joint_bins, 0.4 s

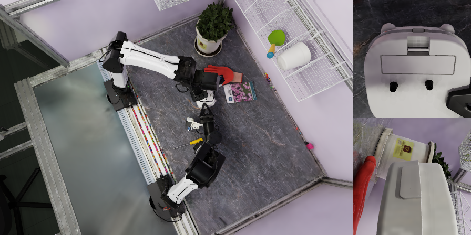R joints 28 128 43 85 -44 -108, 347 16 88, 31 95 -2, -30 12 95, 39. L joints -38 102 90 -59 -6 -29, 334 66 166, 31 -13 -94, -17 -98 8, 28. Camera 117 -124 941, 9 17 -98, 90 -43 0

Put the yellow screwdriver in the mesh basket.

91 115 141 87 93 217 0 110 123 122 133 116 113 125
